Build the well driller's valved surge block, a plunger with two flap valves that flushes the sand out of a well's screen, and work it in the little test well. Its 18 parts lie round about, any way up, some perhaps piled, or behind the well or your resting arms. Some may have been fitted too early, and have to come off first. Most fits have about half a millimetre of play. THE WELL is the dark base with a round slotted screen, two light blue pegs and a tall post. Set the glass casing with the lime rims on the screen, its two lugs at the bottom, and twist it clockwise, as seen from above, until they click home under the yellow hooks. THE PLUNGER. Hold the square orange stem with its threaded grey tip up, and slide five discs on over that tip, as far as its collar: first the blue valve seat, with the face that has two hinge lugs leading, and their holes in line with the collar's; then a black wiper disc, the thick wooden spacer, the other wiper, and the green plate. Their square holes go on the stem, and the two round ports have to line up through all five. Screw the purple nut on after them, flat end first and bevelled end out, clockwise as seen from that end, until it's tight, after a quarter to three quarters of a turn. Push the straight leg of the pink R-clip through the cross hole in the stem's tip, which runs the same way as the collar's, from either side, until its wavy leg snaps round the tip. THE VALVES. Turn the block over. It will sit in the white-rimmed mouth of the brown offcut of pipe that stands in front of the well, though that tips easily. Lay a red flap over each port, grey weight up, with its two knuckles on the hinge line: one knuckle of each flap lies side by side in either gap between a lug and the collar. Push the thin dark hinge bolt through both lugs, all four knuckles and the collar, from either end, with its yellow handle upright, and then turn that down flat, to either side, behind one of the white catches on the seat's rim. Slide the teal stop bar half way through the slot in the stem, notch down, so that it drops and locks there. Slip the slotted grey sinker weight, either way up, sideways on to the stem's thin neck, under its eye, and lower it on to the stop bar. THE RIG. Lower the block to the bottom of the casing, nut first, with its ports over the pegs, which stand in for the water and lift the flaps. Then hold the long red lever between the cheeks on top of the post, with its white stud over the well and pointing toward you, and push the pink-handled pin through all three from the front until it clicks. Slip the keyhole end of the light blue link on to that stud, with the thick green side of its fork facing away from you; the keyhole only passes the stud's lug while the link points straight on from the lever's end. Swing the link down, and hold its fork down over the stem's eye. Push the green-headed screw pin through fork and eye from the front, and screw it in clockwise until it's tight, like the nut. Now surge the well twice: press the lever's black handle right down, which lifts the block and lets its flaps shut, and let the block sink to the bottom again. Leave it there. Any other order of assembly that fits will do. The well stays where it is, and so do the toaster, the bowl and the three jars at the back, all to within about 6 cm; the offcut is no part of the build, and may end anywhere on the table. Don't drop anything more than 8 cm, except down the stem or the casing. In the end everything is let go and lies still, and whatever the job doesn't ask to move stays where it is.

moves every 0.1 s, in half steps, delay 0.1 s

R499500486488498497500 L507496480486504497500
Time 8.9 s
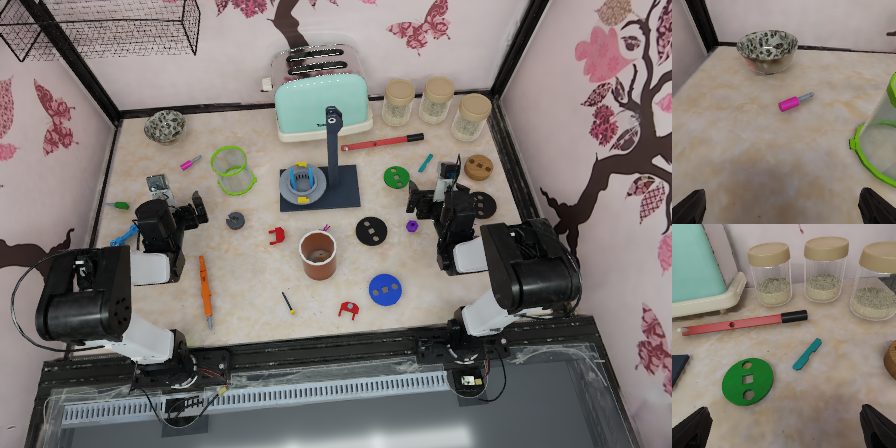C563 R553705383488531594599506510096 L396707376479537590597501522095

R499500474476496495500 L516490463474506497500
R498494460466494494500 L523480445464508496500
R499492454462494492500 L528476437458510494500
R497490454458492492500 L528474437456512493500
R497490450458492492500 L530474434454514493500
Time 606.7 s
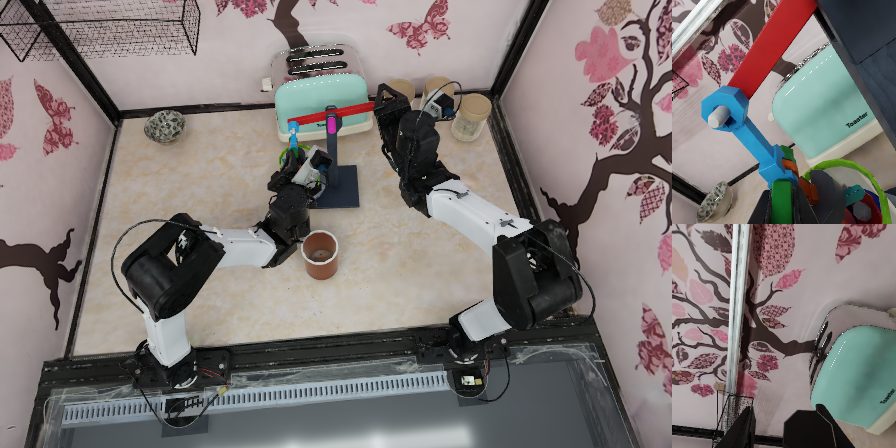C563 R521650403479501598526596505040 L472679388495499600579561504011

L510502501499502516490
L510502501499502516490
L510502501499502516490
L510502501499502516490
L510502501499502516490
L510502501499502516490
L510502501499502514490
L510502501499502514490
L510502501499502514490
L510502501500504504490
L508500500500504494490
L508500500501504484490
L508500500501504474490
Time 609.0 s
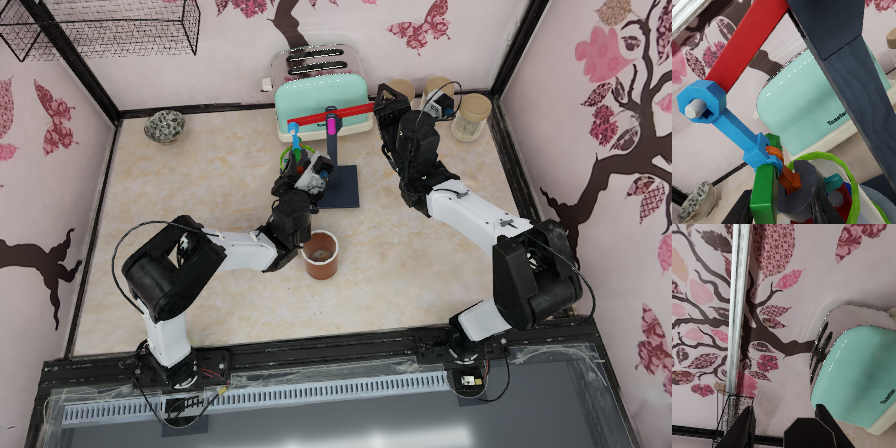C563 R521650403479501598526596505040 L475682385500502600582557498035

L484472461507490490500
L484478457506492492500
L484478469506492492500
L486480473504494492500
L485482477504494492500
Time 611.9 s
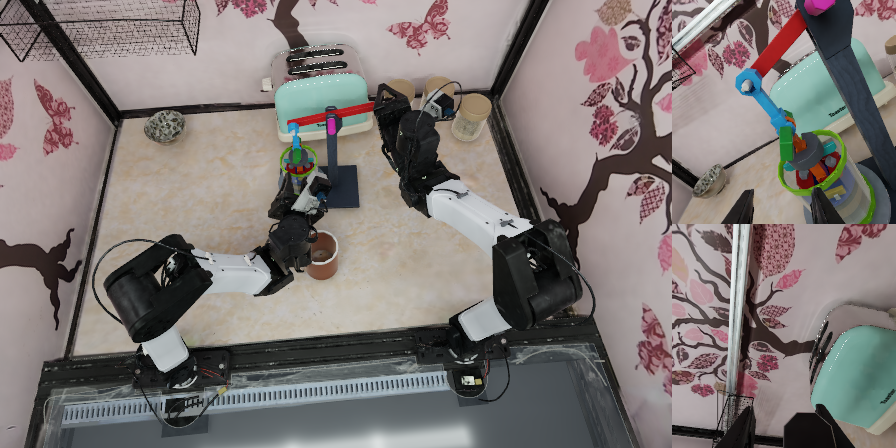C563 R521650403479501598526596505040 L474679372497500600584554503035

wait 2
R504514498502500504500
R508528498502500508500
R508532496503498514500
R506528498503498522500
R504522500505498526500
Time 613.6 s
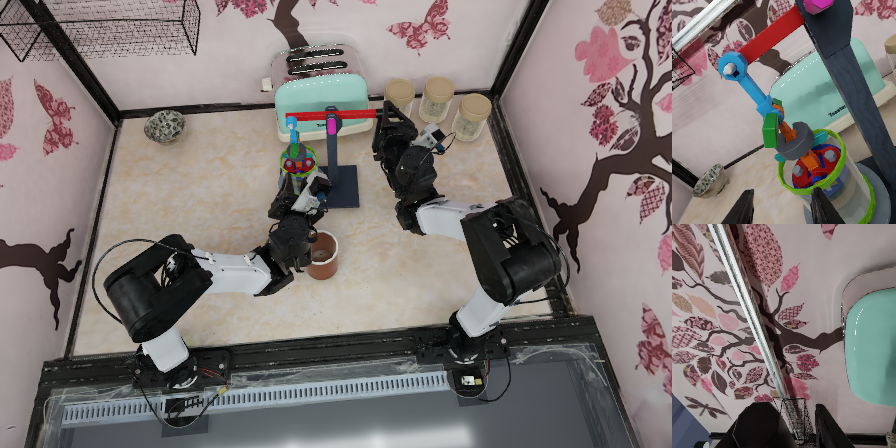C563 R523660402481483597477597512040 L474679372497500600584554503035

R490572499479498511500
R490572499479498509500
R488576499479496509500
R488576499478496507500
R488572499478496503500
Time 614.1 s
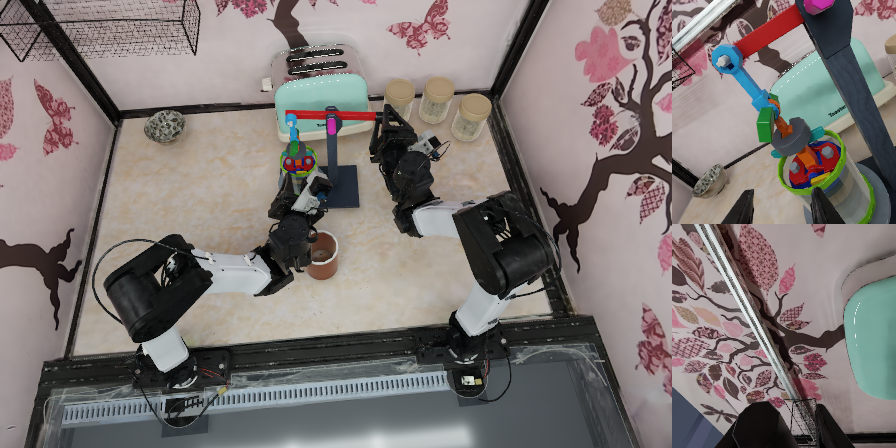C563 R523663402483482597466593511040 L474679372497500600584554503035

R488566499480496499500
R488562499480498497500
R490562499480498495500
R490562499480498493500
R490564499480496493500
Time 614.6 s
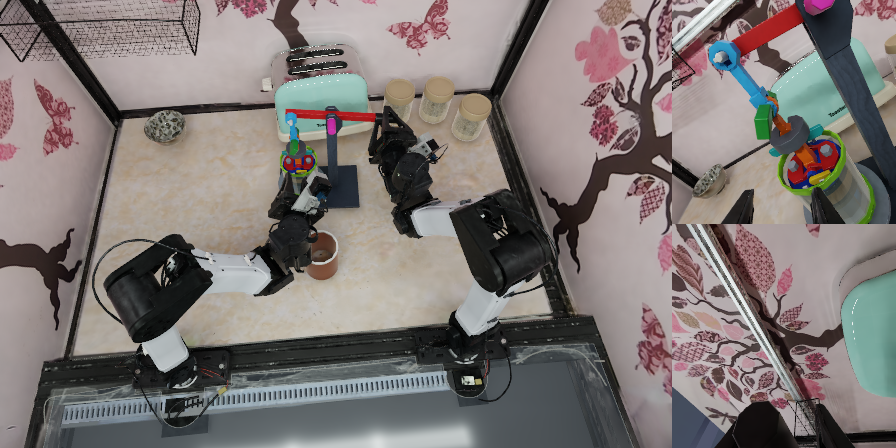C563 R523663402483482597464593511040 L474679372497500600584554503035

R490558499482496493500
R492546500484496493500
R494528500490498495500
R494524500490498495500
R494524500492498496500
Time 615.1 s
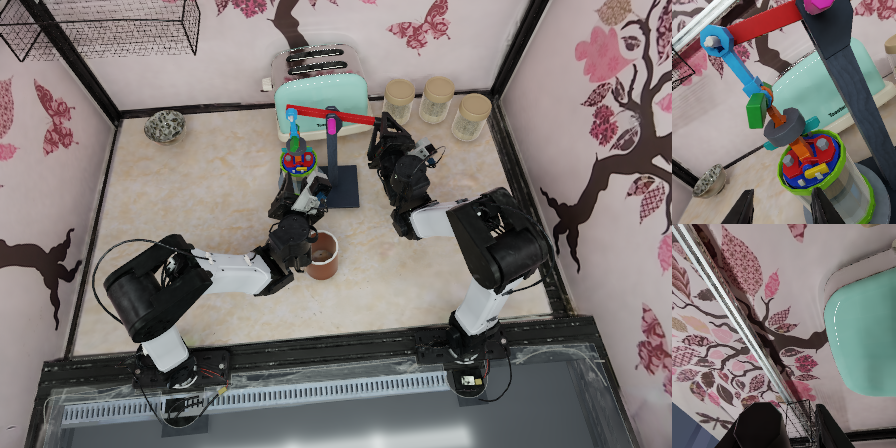C563 R522668402483487598465593507040 L474679372497500600584554503035

R494520500492498496500
R494520500492498496500
R494520500494498496500
R496518500494498498500
R496518500494498498500
R496518500494498498500
R496516500494498498500
R496516500494498498500
R496516500494498498500
R496518500494498496500
R496518500494498496500
R496516500494498498500
R496516500494498498500
R500508500493498482500
R504500500490498465500
R508492502489498453500
R510482505491498445500
R510466507497498446500
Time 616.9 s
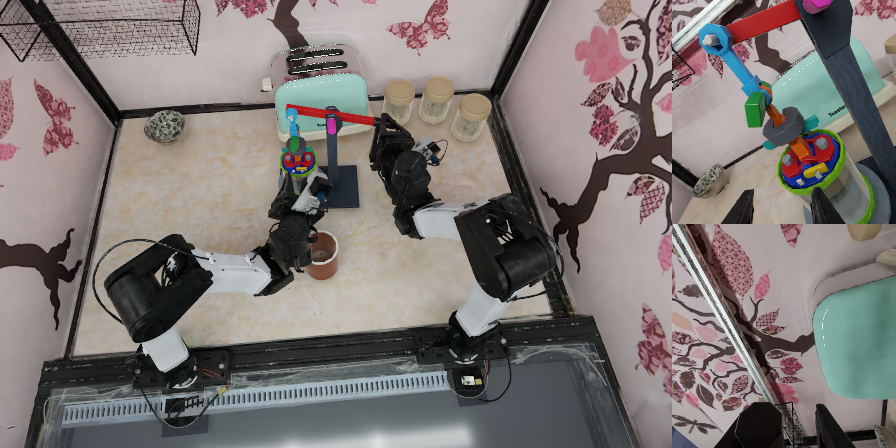C563 R523669401481496598480598500041 L474679372497500600584554503035

R510450509503498444500
R508430508509498446500
R506412508515496447500
R504404508520496457500
R502396506524496467500
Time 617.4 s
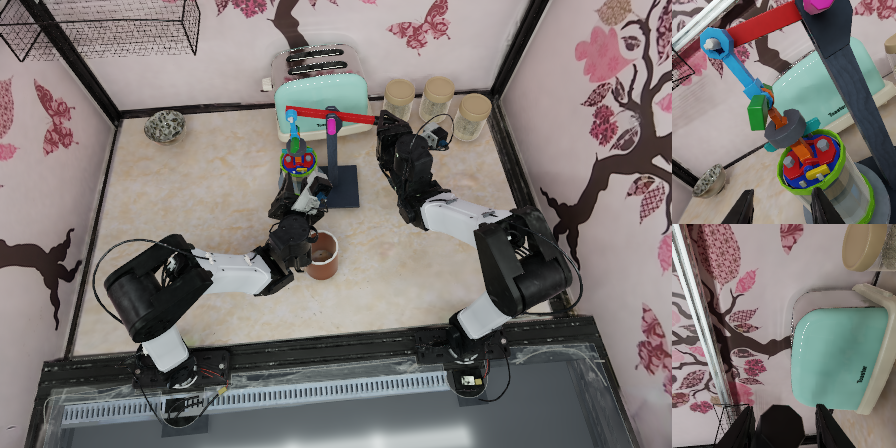C563 R523667402480509598509599493041 L474679372497500600584554503035

R500392506527498478500
R500380504529498484500
R502382504533498492500
R502386502532500498500
R504392502534500504500
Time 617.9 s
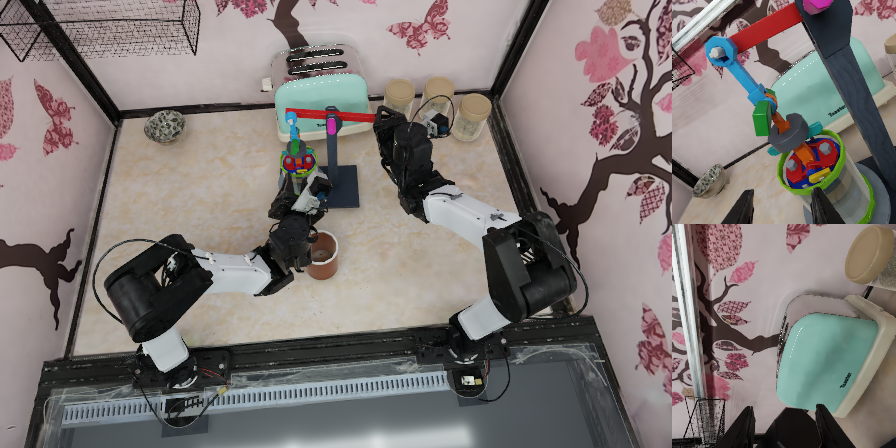C563 R522665403480514597526596491041 L474679372497500600584554503035

R504396502532500506500
R502398502532500506500
R502396502532500506500
R504402500532500508500
R504422500526500507500
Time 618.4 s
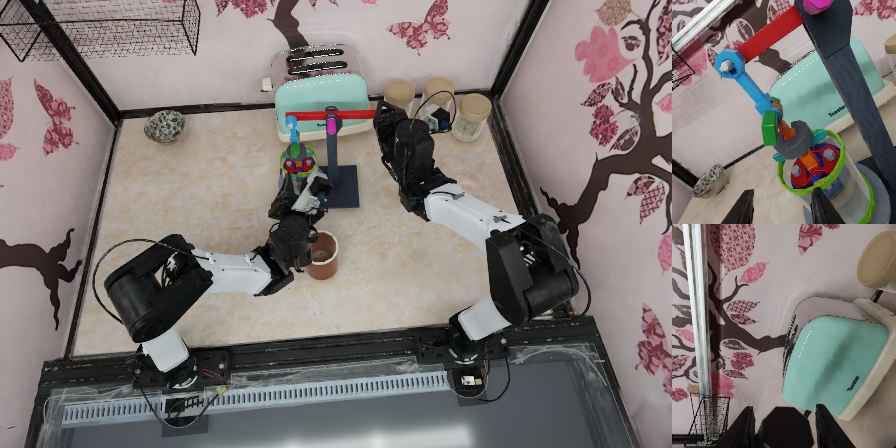C563 R522660403479510597527596496041 L474679372497500600584554503035

R508454502518502507500
R512476505510506505500
R514476505510506507500
R510476505510506507500
R508480504508504504500
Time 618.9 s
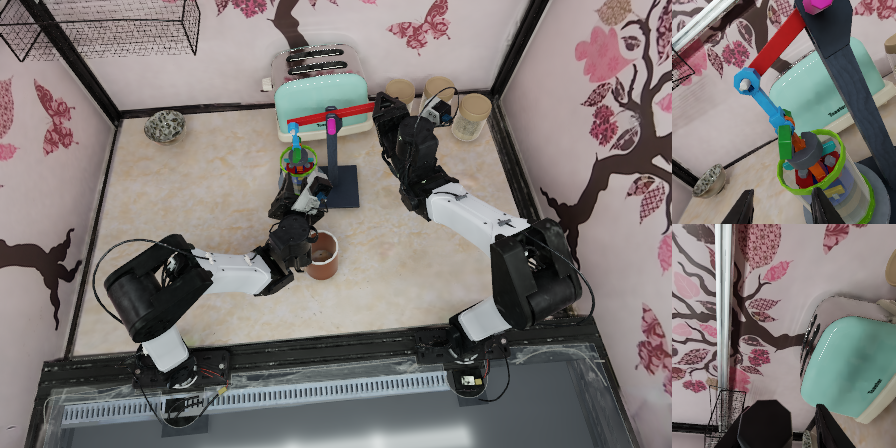C563 R521654402477504597526597502041 L474679372497500600584554503035

R506486502506504504500
R504494502
hold
hold
R500504500
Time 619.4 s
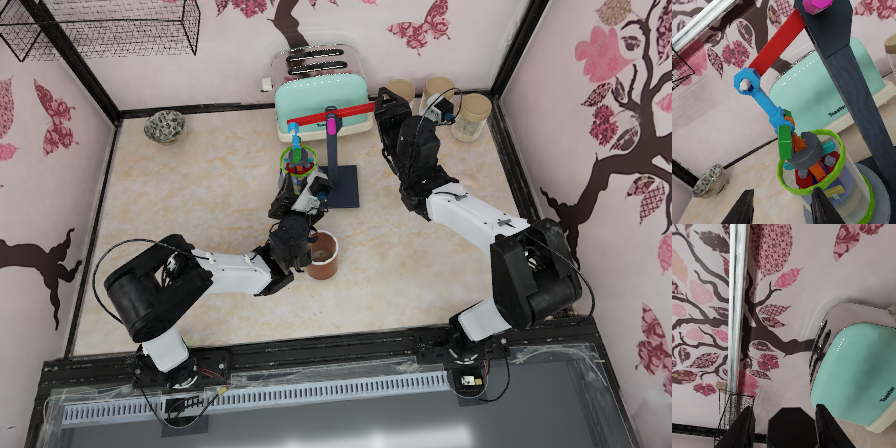C563 R521652403479500598524597506041 L474679372497500600584554503035

R500506500
R498506500
R498506500
R498504500
R500506502
R500504502
R500504500
R502516500500498506500
R504528500501498514500
R504534498504498530500
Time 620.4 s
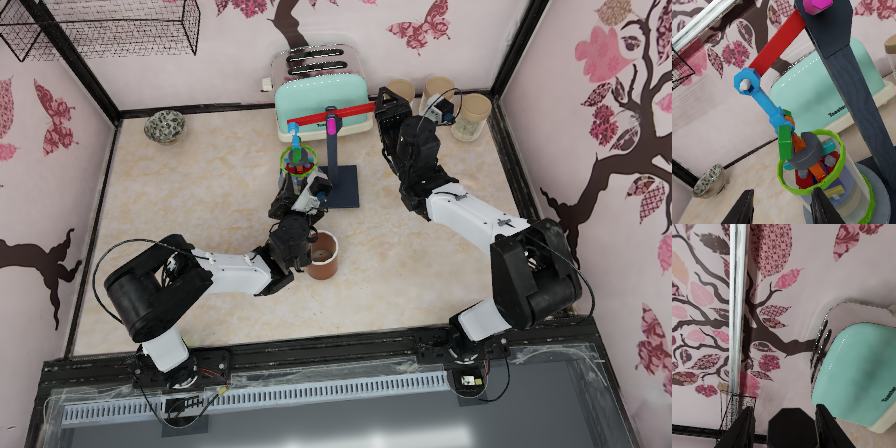C563 R522652403479499598522597506041 L474679372497500600584554503035

R506536496506496542500
R502532494507496550500
R500542494503496552500
R500558496495498548500
R498564496491498544500
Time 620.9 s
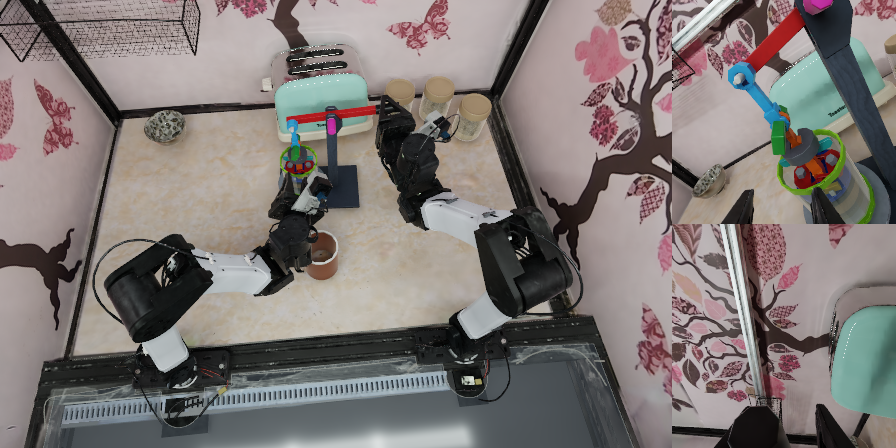C563 R522657402479490597497599510041 L474679372497500600584554503035

R498558496490498533500
R498556496488498527500
R496552496489498521500
R496554496489500517500
R496550496487500511500
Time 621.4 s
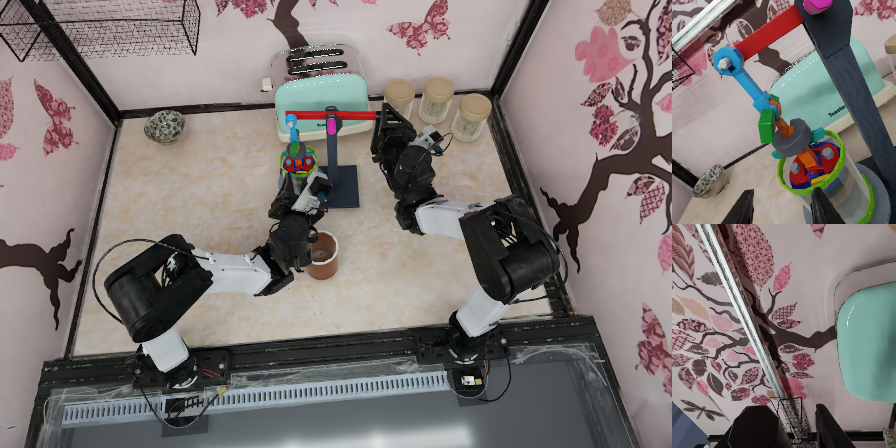C563 R522662402480486597476597509041 L474679372497500600584554503035

R496552496487500509500
R494552496486498507500
R492558496486498507500
R492562496484498507500
R492560496484498505500
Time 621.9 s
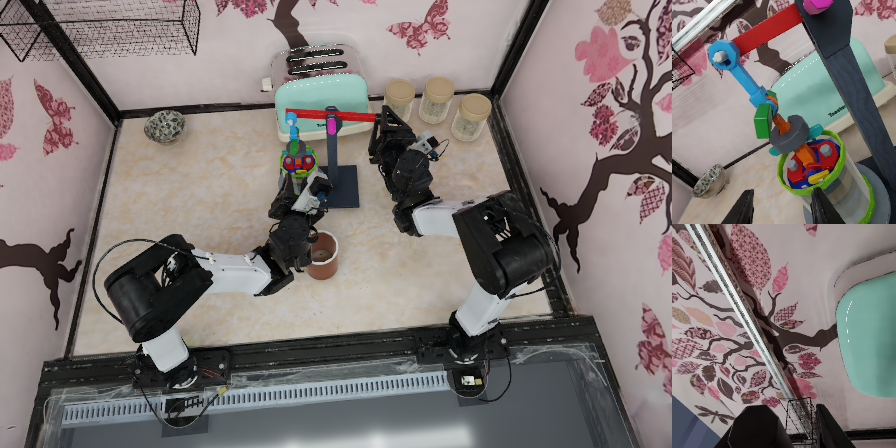C563 R522664402481485597468594509041 L474679372497500600584554503035

R492554496486498501500
R494548496486498497500
R494546496488498495500
R494546496486498495500
R494546496486498495500
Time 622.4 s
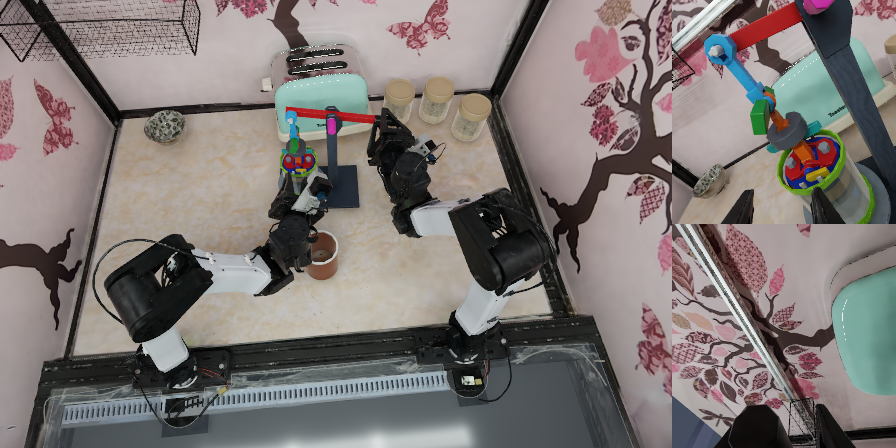C563 R522666402482485597465593508041 L474679372497500600584554503035

R494540496488498495500
R496534498490498495500
R496530498490500495500
R498528500490500495500
R498526500490500495500
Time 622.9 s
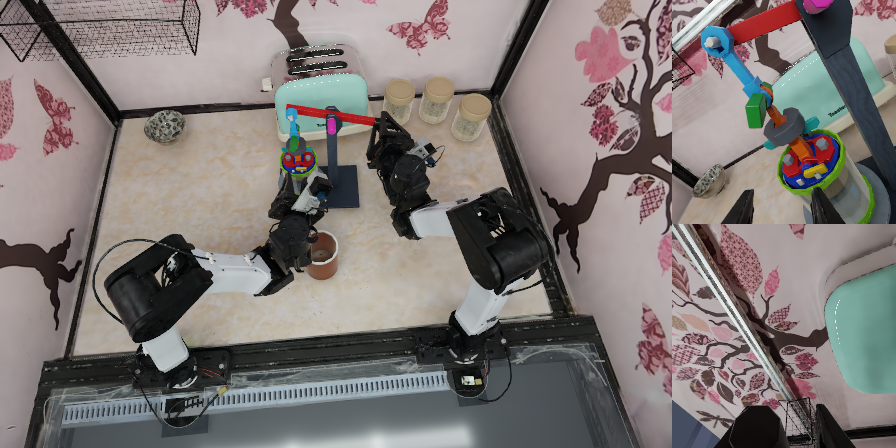C563 R522667402482486597465593507041 L474679372497500600584554503035

R498526500492500496500
R498524500492500496500
R498522500492500496500
R498522500492500496500
R498522500492500496500
R498522500492498496500
R498522500492498496500
R498522500492500496500
R498522500492500496500
R498522500492500496500
R498520500492500496500
R498520500492500496500
R504512500491500481500
R508504500490500465500
R510496503489500451500
R512486505487498445500
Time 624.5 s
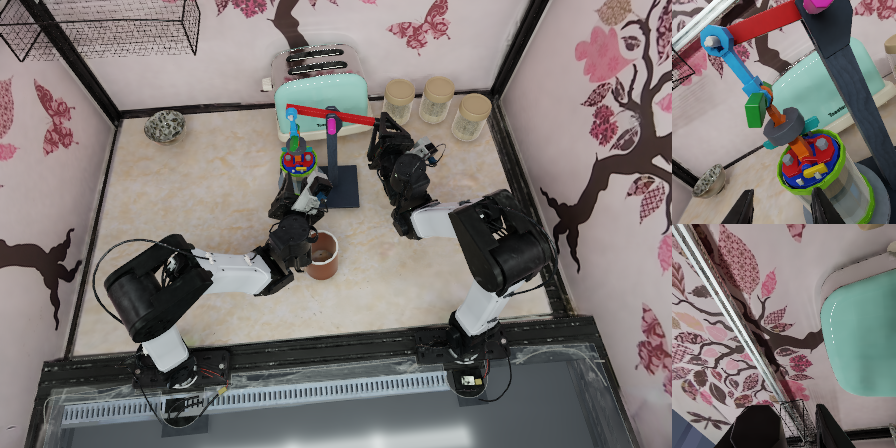C563 R522668401481490598472596504041 L474679372497500600584554503035

R512468507493498444500
R508452506499498444500
R504436508505496444500
R502418508511496447500
R500408506516496457500
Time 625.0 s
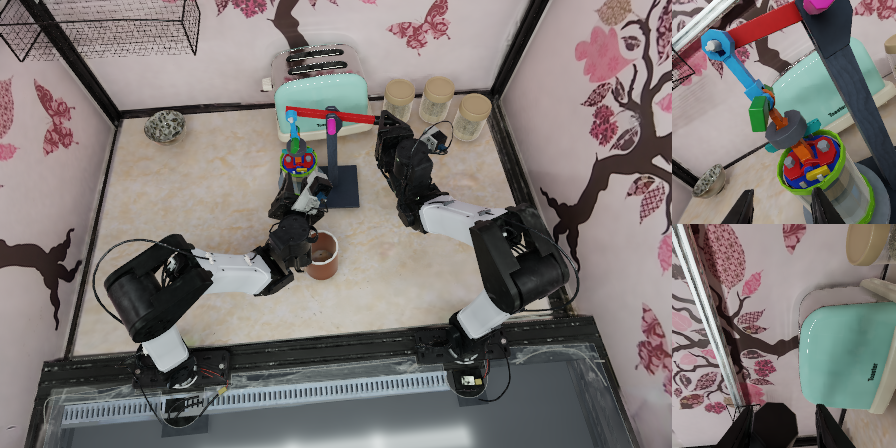C563 R523667402481505598502600495041 L474679372497500600584554503035

R498400506520496465500
R498390504523496475500
R496380504527496482500
R496384502529496490500
R496390500530496498500
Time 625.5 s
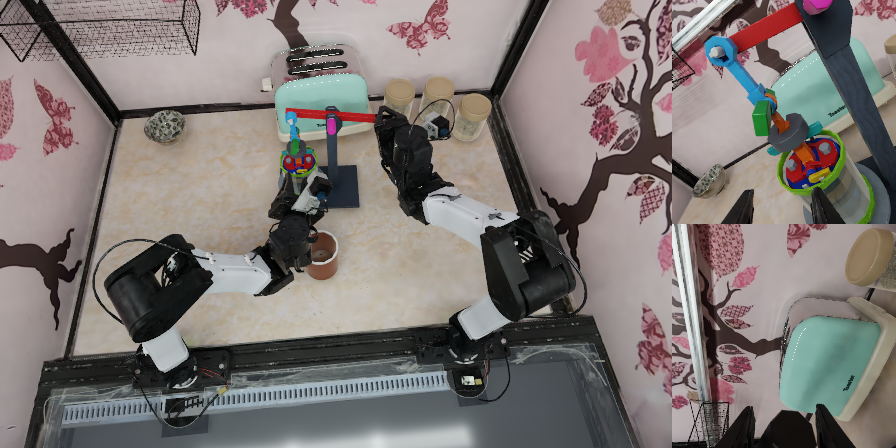C563 R523665403481513597524597492041 L474679372497500600584554503035

R498398498528496502500
R496404498528496504500
R496404498528496504500
R496404500528496504500
R498410500526496505500
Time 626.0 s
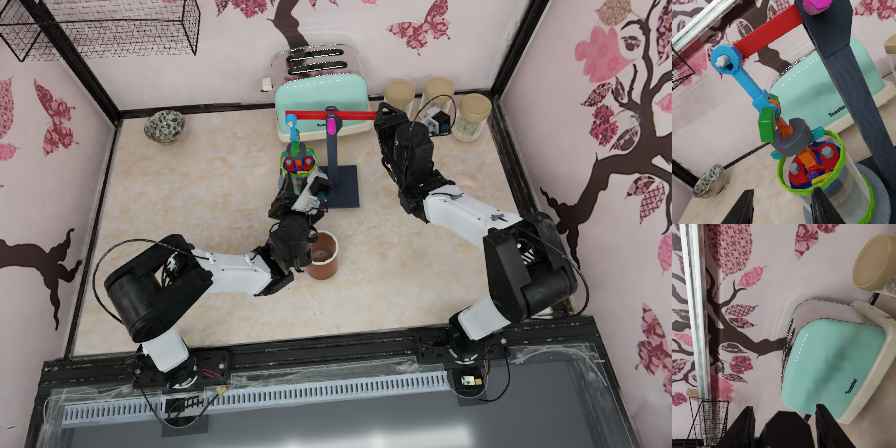C563 R522661403481510598526596496041 L474679372497500600584554503035

R498432500520498505500
R504464500512500505500
R506482502506502504500
R508482502506504504500
R508482502506502504500
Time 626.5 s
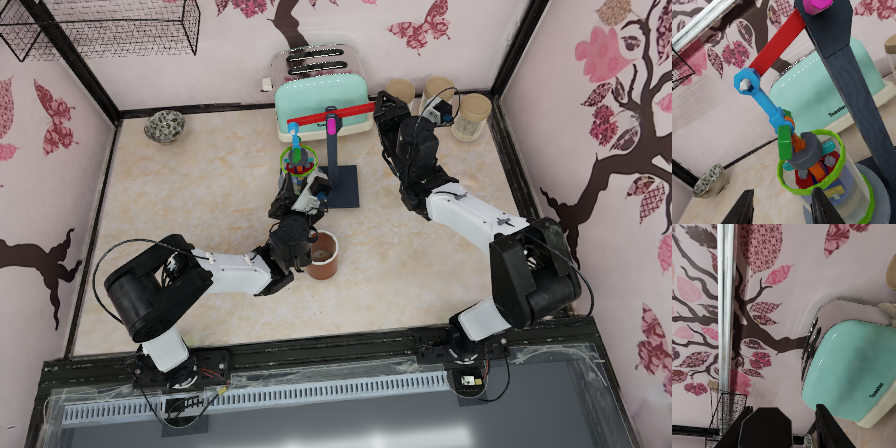C563 R521654403478504597526597502041 L474679372497500600584554503035

R506482502506502504500
R504484500506502504500
R502486500
R502490500
R502494500
hold
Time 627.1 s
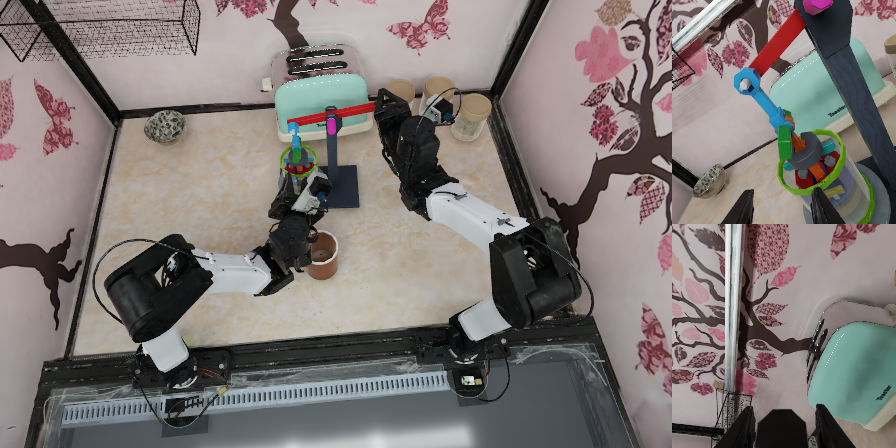C563 R521653403478501598525597505041 L474679372497500600584554503035

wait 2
R505498480
R510498461
R515502445
R516518437494500498500
R509530442490500495500
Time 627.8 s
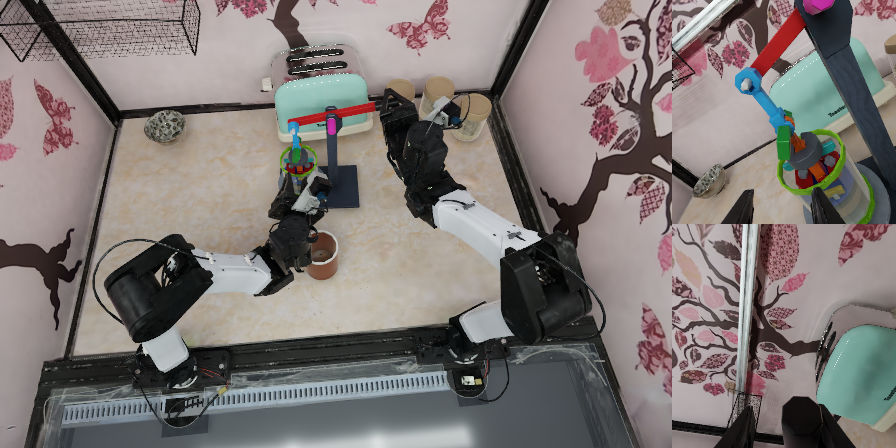C563 R524649396480497598523597508041 L474679372497500600584554503035

R505530448490500495500
R504532458490500495500
R501544474488500493500
R501550480486500493500
R499548482486498493500
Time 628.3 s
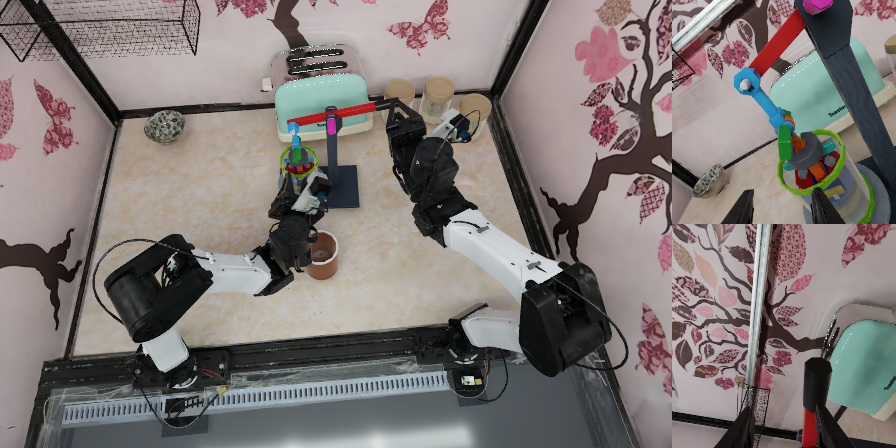C563 R526646389480495598521597510041 L474679372497500600584554503035

R499544478486498493500
R501540478488498493500
R499540478488498493500
R499544480488498493500
R497546484488498493500
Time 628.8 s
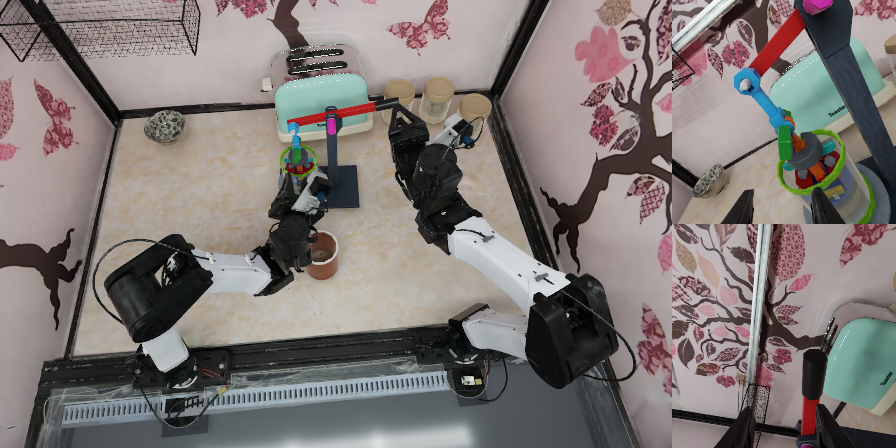C563 R527646385480495598521597510041 L474679372497500600584554503035

R497546490488498493500
R494546494488498493500
R494544498488498493500
R494544498488498493500
R496542498488498493500
R496542498488498493500
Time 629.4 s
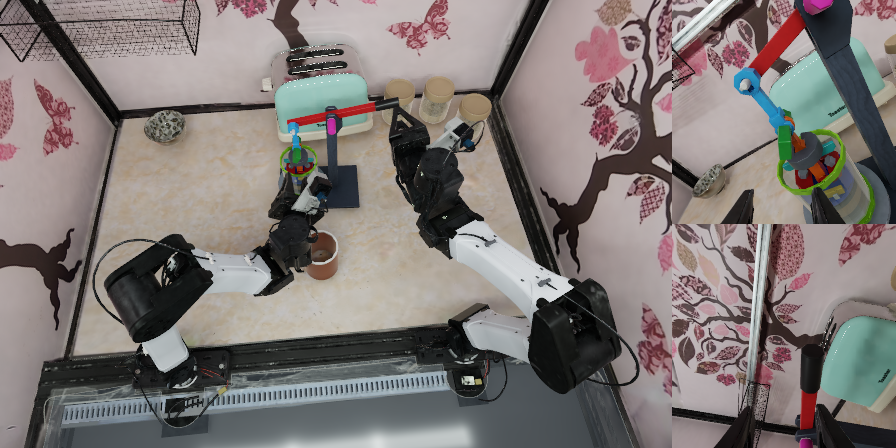C563 R527646384479495598521597509041 L474679372497500600584554503035

R496538498488498493500
R496526498492498496500
R496514500
R498506500
hold
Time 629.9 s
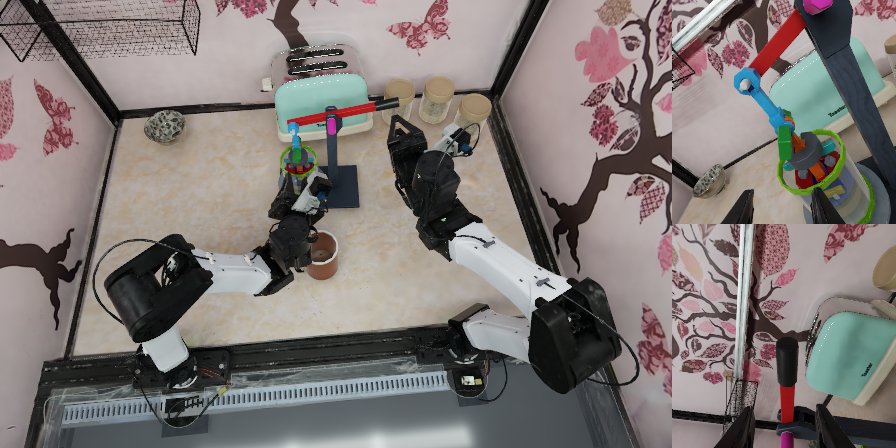C563 R527651383479501598524597505041 L474679372497500600584554503035

hold
hold
hold
hold
hold
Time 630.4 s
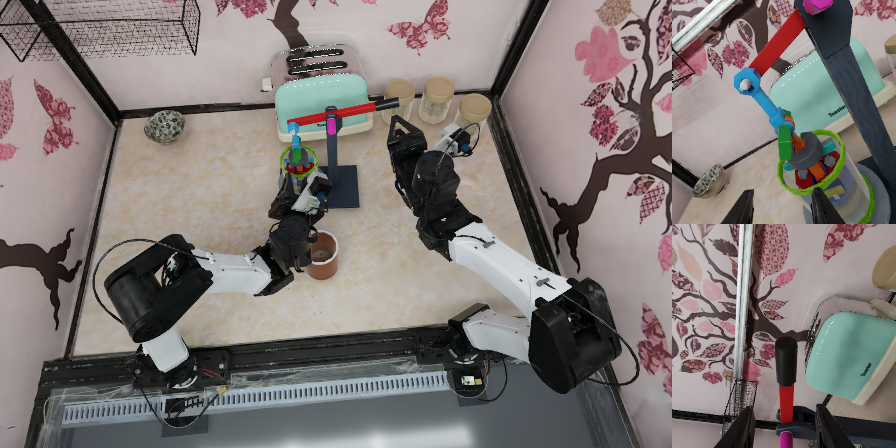C563 R527651383479501598524597504041 L474679372497500600584554503035

hold
hold
hold
hold
hold
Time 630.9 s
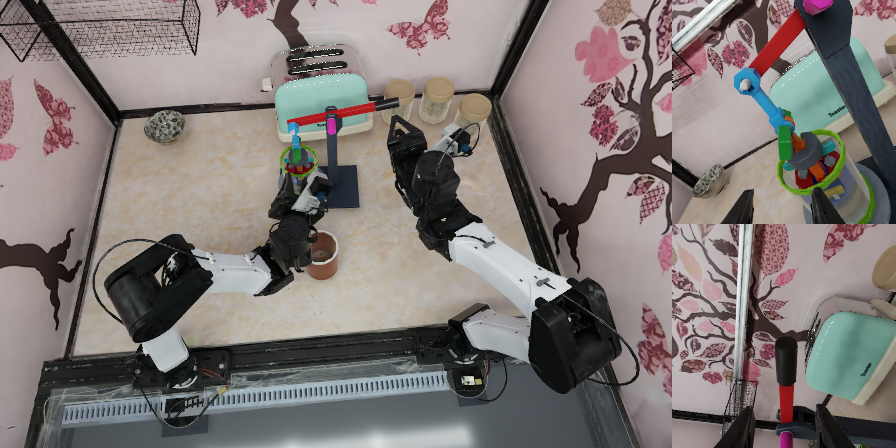C563 R527651383479501598524597504041 L474679372497500600584554503035

hold
hold
hold
hold
hold
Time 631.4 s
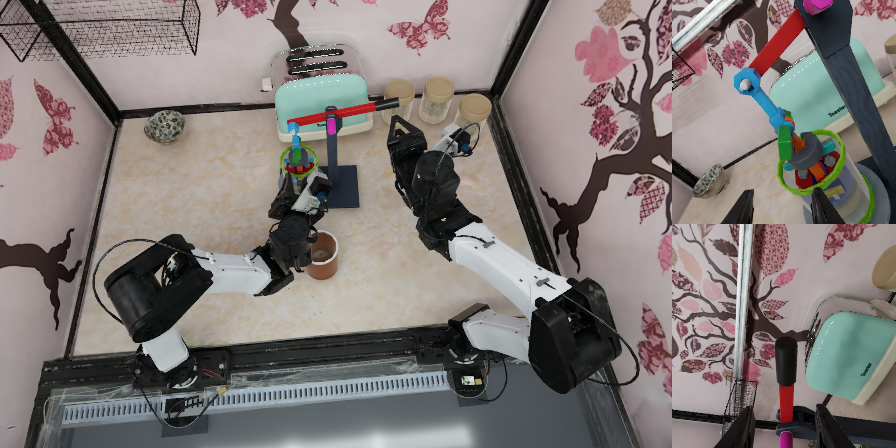C563 R527651383479501598524597504041 L474679372497500600584554503035

done
